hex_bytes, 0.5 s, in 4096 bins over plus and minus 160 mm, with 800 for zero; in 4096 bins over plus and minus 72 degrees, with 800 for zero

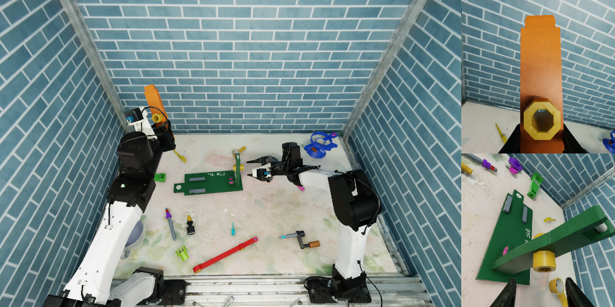R 85 770 555, -92 32 21, -8 -70 71, 50. L -204 479 507, 5 6 100, 94 -34 -2, 38. Camera 903, 1 77 64, 100 -1 0

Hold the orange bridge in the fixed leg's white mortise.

8037F991E8008008007A67DA7F480C8057F1801BE6
